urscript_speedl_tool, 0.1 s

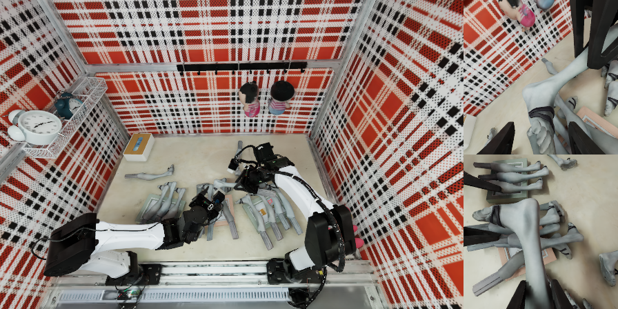R 13 696 416, -69 72 12, 25 8 96, 27. L -89 698 379, 31 25 92, 74 55 -39, 53. Camera 876, -1 77 64, 100 2 0

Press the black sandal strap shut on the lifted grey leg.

speedl(in_tool([0.000, 0.000, 0.000, 0.00, 0.00, 0.00]), a=5) # right
rq_move(239) # right
speedl(in_tool([-0.013, 0.036, -0.205, -0.25, -0.05, 0.44]), a=5) # left
rq_move(125) # left
